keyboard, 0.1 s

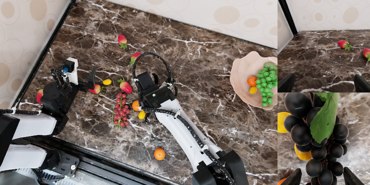R 72 719 158, 11 98 19, 84 1 -55, 69. L -219 642 295, 25 23 94, 96 7 -27, 94. Camera 748, 0 96 28, 100 0 0

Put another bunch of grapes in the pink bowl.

R> x13
